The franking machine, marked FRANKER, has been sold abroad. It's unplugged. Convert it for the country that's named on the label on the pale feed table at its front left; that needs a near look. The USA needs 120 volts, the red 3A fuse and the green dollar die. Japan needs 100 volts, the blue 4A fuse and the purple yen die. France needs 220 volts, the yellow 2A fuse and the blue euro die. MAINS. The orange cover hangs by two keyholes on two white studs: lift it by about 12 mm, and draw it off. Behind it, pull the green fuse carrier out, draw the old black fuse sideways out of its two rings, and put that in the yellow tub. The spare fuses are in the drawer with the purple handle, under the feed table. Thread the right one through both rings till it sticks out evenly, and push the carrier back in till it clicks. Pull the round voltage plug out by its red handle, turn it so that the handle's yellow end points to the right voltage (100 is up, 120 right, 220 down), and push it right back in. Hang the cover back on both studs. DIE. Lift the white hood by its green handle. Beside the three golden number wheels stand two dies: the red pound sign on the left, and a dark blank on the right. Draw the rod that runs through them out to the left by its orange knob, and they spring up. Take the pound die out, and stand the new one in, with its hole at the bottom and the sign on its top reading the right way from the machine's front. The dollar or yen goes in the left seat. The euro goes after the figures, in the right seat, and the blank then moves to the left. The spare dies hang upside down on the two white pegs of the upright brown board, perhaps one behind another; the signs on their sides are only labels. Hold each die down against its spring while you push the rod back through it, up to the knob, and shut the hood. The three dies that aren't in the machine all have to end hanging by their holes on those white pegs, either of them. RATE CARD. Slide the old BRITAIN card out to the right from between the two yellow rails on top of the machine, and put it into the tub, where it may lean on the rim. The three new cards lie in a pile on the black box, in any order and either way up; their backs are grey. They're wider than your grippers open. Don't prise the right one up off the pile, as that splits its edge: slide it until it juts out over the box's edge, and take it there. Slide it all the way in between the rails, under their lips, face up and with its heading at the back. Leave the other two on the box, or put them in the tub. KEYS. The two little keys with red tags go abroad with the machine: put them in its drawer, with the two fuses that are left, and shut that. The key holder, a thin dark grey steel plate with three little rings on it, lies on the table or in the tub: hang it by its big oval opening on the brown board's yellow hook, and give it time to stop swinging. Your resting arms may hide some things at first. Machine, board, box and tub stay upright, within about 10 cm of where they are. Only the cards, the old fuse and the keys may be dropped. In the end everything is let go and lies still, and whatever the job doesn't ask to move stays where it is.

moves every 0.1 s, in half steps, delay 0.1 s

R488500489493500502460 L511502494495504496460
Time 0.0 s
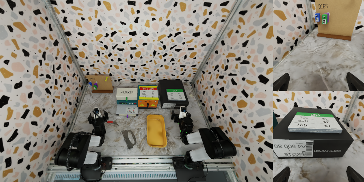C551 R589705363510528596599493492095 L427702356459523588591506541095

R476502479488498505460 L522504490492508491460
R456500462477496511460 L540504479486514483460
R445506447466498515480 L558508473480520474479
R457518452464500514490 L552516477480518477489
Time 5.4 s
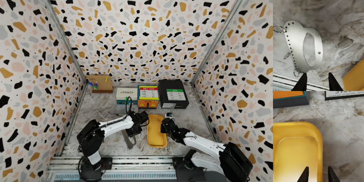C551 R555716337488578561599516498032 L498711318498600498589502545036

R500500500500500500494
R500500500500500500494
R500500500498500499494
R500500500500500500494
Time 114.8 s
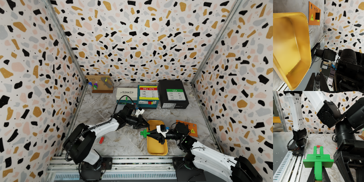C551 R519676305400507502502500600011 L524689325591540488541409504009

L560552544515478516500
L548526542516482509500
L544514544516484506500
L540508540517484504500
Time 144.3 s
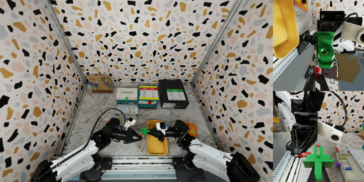C551 R519676309400508502502501600011 L509674299596526490527404505009

R499498492 L506476532507494498500
R499498492 L506476529508492497500
R499498492 L506476527508492497500
R498498490 L506476527508492497500
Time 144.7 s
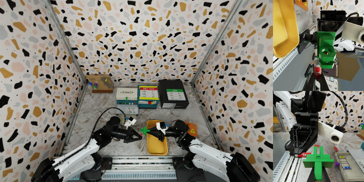C551 R519676309400508503503501600011 L509674300596526488527404506009

R498498490 L506476527508492497500
R499498492 L506476527508492497500
R499498492 L506476527508490497500
R499500492 L505478525508490497500
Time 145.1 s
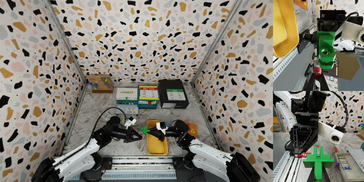C551 R519676309400507503503501600011 L509674300596526487527404506009

R498502490 L503482524508490497500
R498504490 L503486521507490498500
R499506489498494499500 L501490520506490500500
R499506489497494497500 L503492518506490500500
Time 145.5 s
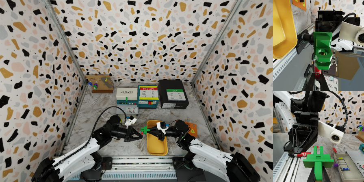C551 R519675310400506504504499600011 L509672301596525488526403505009

R499506489497494497500 L501494517506492500500
R499506489497494497500 L501496517506492500500
R499506489497494497500 L501496517504492498500
R498506487497494497500 L501496517504492498500
R498506487497494497500 L501496517504492498500
R498506487497494497500 L501496514506492500500
R499506486497494497500 L501496514506492500500
R499506486497494497500 L501496514506492500500
R499506486497492497500 L501496514504492498500
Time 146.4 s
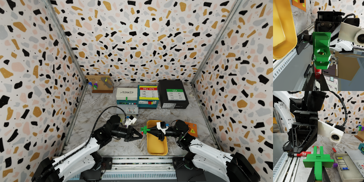C551 R519675310400506505505499600011 L510672301596525488526404505009

R499506486497492497500 L501496514504492498500
R499506486497492497500 L501496514504492498500
R499506486497492497500 L501496514504492498500
R499506486497492497500 L501496514504492498500
R499506486497492497500 L501496511504492498500
R499506486497492497500 L500496506504492498500
R499506486497492497500 L500496497504492498500
R499506486497492497500 L499496489504492498500
R499506486497492497500 L499498480503494500500
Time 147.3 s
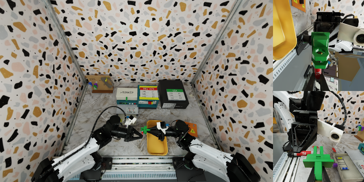C551 R519675309400506503503500600011 L510671302596525492525403504009

R500506500 L499504459
R500510506 L499508459494508500500
R501512508497504497500 L497510458494510500500
R501514511495506496500 L497512452493514499500
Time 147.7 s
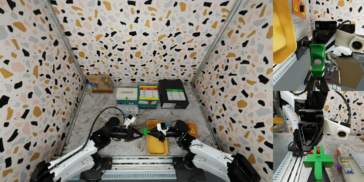C551 R519674307400506499499499600011 L510669302597526499526403502009

R499512510497506497500 L496512446493516499500
R501512511497506497500 L497510449494516498500
R501510511497508497500 L495510451494518498500
R502508513497508497500 L497508452494520498500
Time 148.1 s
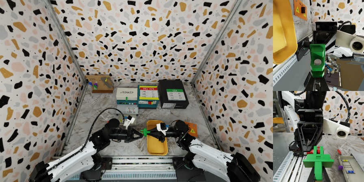C551 R519675307400506497497499600011 L510670302596527502527404503009

R502508513497508497500 L497508452493522496500
R502508513497508497500 L497508455493522496500
R502508510497508497500 L497508458493522496500
R502506510498506499500 L498506466494520498500
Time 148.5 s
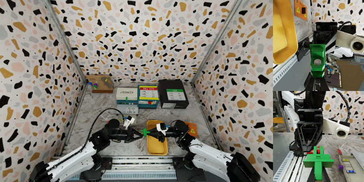C551 R519675307400506497497500600011 L510670301596527502527404503009

R502504507 L499504467494520498500
R502504507 L499502467494520498500
R502502507 L499502465494520498500
R503502505 L499502465495520496500
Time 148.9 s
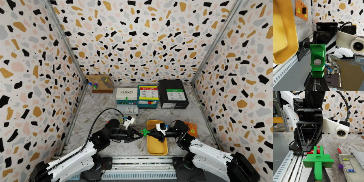C551 R518675307400507498498501600011 L510671302596527502527404503009

R502502504 L499500465495520496500
R502502504 L499500465495520496500
R502502504 L499500465495520496500
R502502504 L499502465495520496500
R502502507 L498502466495520496500
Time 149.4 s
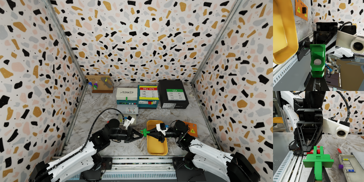C551 R518675307400507498498500600011 L510671302596527501527404504009

R502500507 L499500467495518496500
R501498508 L499498470497516497500
R502498510 L501498474497514497500
R502496510 L499496483498510499500
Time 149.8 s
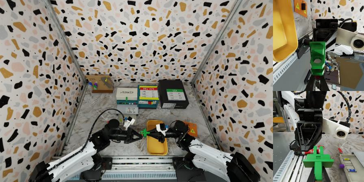C551 R519676306400507497497501600011 L509671300596526498526404504009

R501496508 L499496489498508499500
R502496507 L499498492
R500498503
R497488492505494504500 L502506507
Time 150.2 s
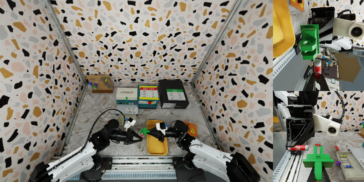C551 R519678309401510503504503600011 L509669297597523491523403502009

R493474483509490508500 L502518515496492507500
R493472483509488508500 L502520515495490509500
R495472485509490508500 L501516514496490507500
R495472488509492508500 L501512511498492506500
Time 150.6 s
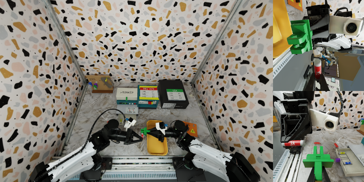C551 R520679309401511504504505600011 L509669297597523491523403501009

R495474490509494508500 L500510506496496505500
R495478493508496507500 L500508503496498505500
R497484497505498504500 L500506500
R499490502
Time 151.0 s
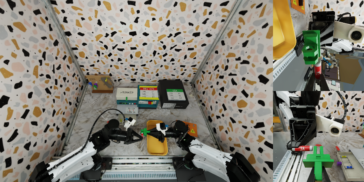C551 R519677308400508501501502600011 L509671298597525494525403503009

R499494502
hold
L500496497
R500504503 L500496497
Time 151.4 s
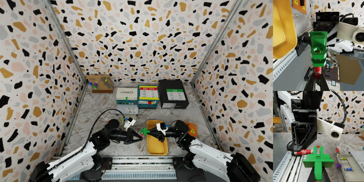C551 R519676308400507501501500600011 L509671298596526494526403503009

R500504503 L501496498
R500504503 L501496498
R500504503 L501496498
R500504503 L501496498
R500504503 L500496500
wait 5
L500498503
L500498506
L501498508
L501500508
L499500510
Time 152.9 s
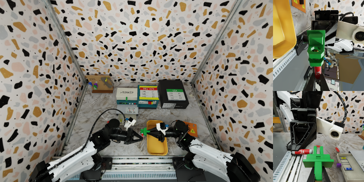C551 R519676308400507501501501600011 L510671298596526492526403504009

L499498507
L500496506
L500496503
hold
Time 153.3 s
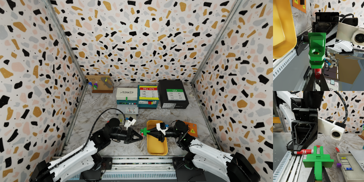C551 R519676308400507501501501600011 L510671299596526492526404505009

hold
hold
hold
hold
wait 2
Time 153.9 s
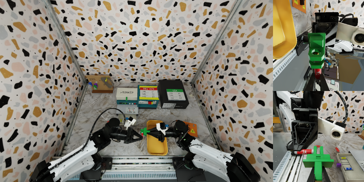C551 R519676308400507501501501600011 L510671299596526492526404504009

hold
L502500501
L502502501
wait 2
L500502503
